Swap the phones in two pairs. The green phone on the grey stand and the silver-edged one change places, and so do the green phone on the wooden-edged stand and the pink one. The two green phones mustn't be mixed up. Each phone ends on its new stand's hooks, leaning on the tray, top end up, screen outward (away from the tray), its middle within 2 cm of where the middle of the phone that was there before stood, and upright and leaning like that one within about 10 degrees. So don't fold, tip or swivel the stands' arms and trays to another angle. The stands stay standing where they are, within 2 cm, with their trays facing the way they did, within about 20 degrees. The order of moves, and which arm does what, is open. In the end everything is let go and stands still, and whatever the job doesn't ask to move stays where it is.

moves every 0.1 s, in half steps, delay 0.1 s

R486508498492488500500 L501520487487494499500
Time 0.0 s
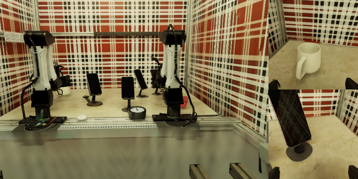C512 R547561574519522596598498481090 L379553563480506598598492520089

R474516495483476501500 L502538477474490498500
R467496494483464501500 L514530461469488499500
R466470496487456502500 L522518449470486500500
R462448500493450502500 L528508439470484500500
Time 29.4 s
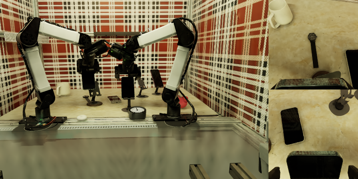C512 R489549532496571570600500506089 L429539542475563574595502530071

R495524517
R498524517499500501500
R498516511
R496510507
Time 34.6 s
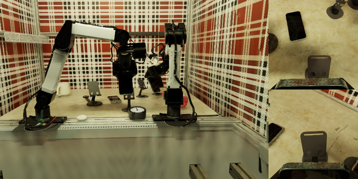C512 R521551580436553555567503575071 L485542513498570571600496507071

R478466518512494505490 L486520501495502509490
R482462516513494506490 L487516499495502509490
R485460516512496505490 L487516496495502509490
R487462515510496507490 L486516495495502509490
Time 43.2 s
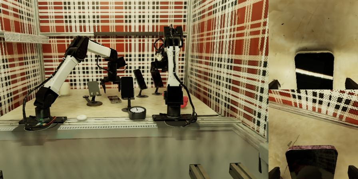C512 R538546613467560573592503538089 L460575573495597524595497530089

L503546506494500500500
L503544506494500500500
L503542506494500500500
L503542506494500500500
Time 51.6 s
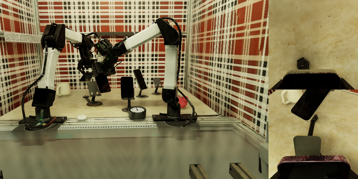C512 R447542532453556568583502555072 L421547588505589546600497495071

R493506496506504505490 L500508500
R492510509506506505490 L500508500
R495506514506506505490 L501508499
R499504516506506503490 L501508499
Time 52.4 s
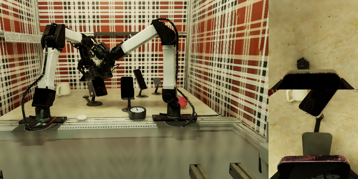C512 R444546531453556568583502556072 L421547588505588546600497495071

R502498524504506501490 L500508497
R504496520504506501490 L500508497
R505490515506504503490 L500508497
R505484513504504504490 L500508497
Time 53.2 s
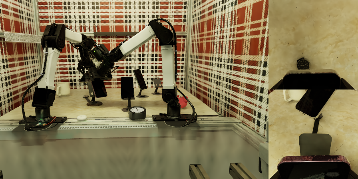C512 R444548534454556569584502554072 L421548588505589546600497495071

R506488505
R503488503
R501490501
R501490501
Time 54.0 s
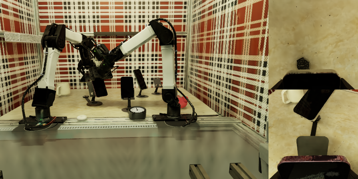C512 R444547534455555570585502553072 L421548588505589546600497495071

hold
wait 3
R488496510501498501490
R478492521
R462486544
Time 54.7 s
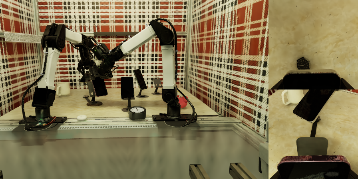C512 R444545536455554571585502553072 L421548588505589545600497495071

R447492560501498501490
R453512549
R455526543497496494490
R454528542497496494490
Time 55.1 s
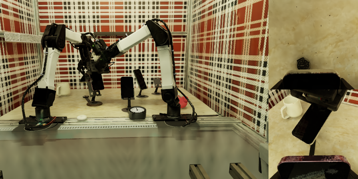C512 R438539546455550574586503550072 L421548588505589546600497495071

R451522542499496499490
R458524540499498499490
R474544517
R483558498497496494490
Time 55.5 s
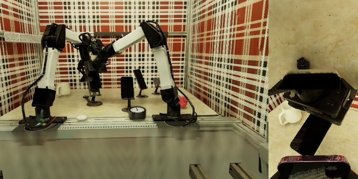C512 R434539553456548575587503549072 L421548588505589546600497495071

R488560486496496496490
R493562480497498494490
R499564480495498493490
R500562479494500495490
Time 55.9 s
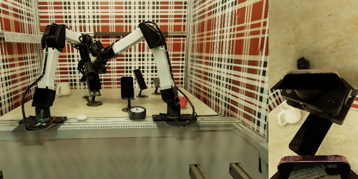C512 R434542552456548576587503549072 L421548588505589546600497495071

R499552480496498496490
R498544485
R495536490
R493532496
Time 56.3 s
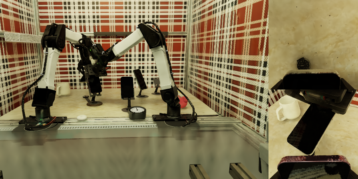C512 R435544551456549575587502549072 L421548588505589546600497495071

R493532496496498496519
R491534498496496496519
R491534498496496496515
R493536496494496495500
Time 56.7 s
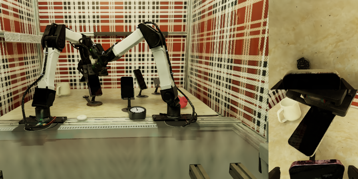C512 R434543551455547576587504549089 L421548588505589546600497495071

R498536485493496493500
R503532476492496490500
R508526467492496490500
R518520462492496490500
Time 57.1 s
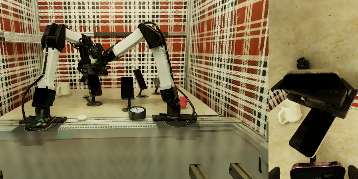C512 R434542551455547576587504550089 L421548588505589546600497495071

R532510445492496490500
R544508432491498489500
R563520431487508485500
R578534436482516481500
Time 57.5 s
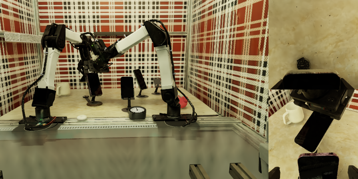C512 R439534543454545576587505550089 L421548588505589546600497495071

R592548441479522475500
R579560455480520474500
R584558455479520475500
R589554454481522477500
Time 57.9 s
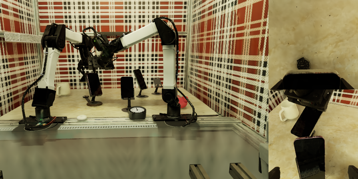C512 R449533537462551577591505541089 L421548588505589546600497495071

R601548446479526475500
R582546455482520478500
R587548458482522478500
R593548458481524477500
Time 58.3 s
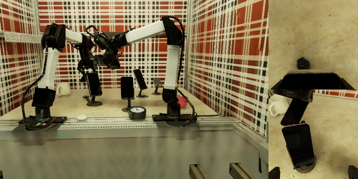C512 R459532531471556577595506532089 L421548588505589546600497495071

R604544451481526477500
R591542456483522477500
R596538457483524477500
R600538456483526477500
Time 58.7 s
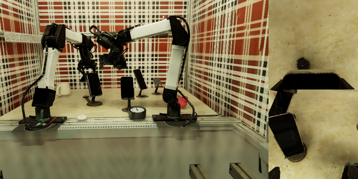C512 R470532525480562576597505522089 L421548588505589546600497495071

R608532453482528478500
R592526462485524481500
R581520468488520484500
R572520468488516486500
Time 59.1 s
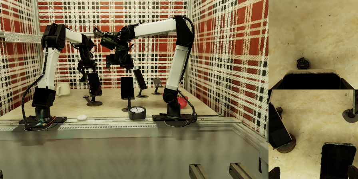C512 R479532520487566574599505513089 L421548588505589546600497495071

R555532488492510488500
R541546508494506489500
R532566524494506483500
R525576529493504480500
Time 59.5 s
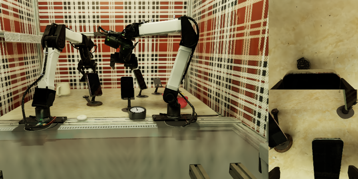C512 R484533521489566574599508508089 L421548588505589546600497495071

R515572522493500480500
R512566516492496482500
R510558509492496482500
R512554505489496482500
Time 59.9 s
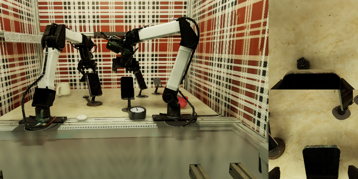C512 R486538527491566575600507505089 L421548588505589546600497495071

R513554501489496482500
R516556501491498481500
R518560498489498479500
R518560498489498479500
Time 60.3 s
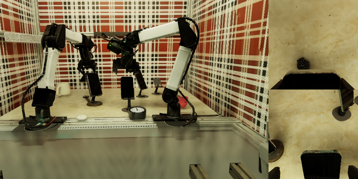C512 R486540528492566575600507505089 L421548588505589546600497495071

R518558498489498479500
R517554494489498479500
R514550491488496481500
R514550488488496481500
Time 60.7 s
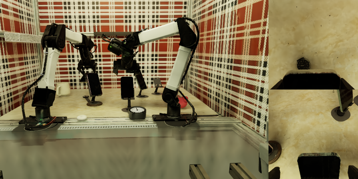C512 R486540529492566575600506505089 L421548588505589546600497495071

R514550488488498481500
R514550488488498481500
R514544488489498482500
R514530491492498488500
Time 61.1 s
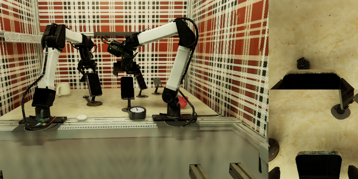C512 R487545528495569572600501505089 L421548588505589546600497495071

R511514494497500492500
R506504497
hold
hold
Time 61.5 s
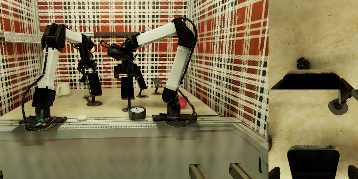C512 R488547528497571571600498506089 L421548588505589546600497495071

R499496501
R499496501
R497496503
R499494504
R499494504
R497494503
R497494503
R492502512502500504500
R485508522
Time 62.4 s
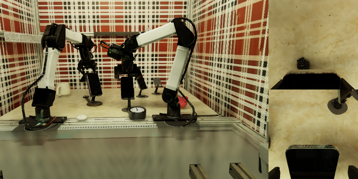C512 R488547528498571571600497506089 L421548588505589546600497495071

R486516528
R488522527
R495528523
R499534518499496499500
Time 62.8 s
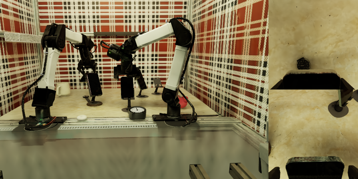C512 R488549533499569572600499503089 L421548588505589546600497495071

R499528510497494497500
R494518503497494500500
R493510499496494502467 L497502497
R494510497496494502467 L498502496497500500490
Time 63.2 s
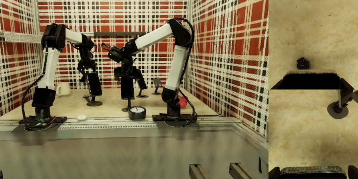C512 R488550534499569573600498503074 L421548588505589546600497495071

R496510496496496502482 L503488500500498500490
R497510497496496502486 L506474505
R497502497496496502486 L515448516507496498490
R497492500497496500486 L522436520510496498490
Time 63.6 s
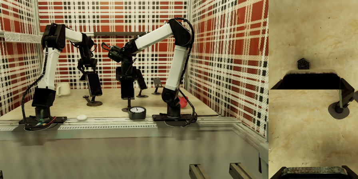C512 R488550534498569572600498504071 L421542590505587549600497495071

R499488501 L525444514507496498490
R499474504 L529446507507496498490
R499460504 L531448501506494500490
R496448507 L533444500508492500490
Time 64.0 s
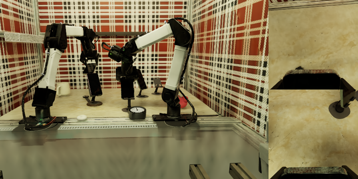C512 R488550535498570571600498505071 L426530594506582556600495496071

R495454506 L524462498506494500490
R499458499 L528466485504494501490
R504460490 L530466473503492500490
R504454484 L541452467506492500490
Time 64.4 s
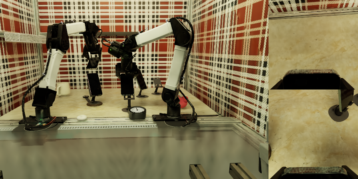C512 R488545535499571571600497505071 L431521593506579561600495497071

R501456487 L534462474506494500490
R507450495502496504490 L532474462503494500490
R516444504500492503490 L527486449500492503490
R522432509500488503490 L532482432500490503490
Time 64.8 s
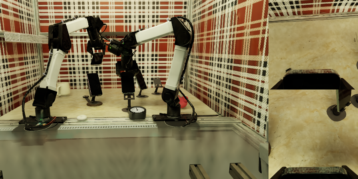C512 R489541534498572569600495507071 L440515587506577564600494498071

R516438506502490504490 L523478442501492501490
R519436515500486503490 L520472434506492500490
R524434522499482501490 L515474430506490500490
R533424533497478503490 L519478420507488501490
